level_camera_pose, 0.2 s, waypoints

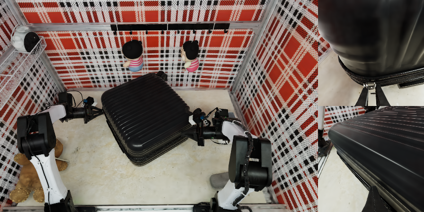R 112 721 430, -94 30 15, 19 10 98, 0. L -324 781 604, 83 42 37, 35 12 -93, 10. Camera 885, 0 77 64, 100 1 0
R528680358406530515519510598000 L419695401583542537535512407010

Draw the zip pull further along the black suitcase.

R528680357 L419696402589536529530502405008
